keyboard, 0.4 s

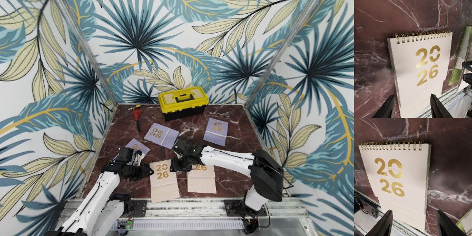R 3 732 209, -43 90 -9, 89 44 15, 60. L -146 734 189, 54 83 15, 82 -56 13, 49. Camera 797, 1 78 62, 100 -1 0

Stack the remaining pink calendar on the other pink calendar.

L> x1
